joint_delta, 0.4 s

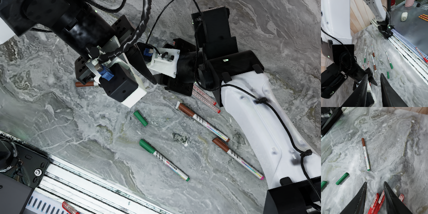R joints 40 121 85 -29 -37 -58, 303 74 70, -13 68 -72, 97 24 5, 36. L joints -24 90 85 -72 51 92, 229 58 261, -19 -77 -61, -87 42 -25, 26. Camera 145 -10 746, 13 6 -99, 41 -91 0

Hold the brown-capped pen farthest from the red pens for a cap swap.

R565606649387462437505 L500500500500500501501
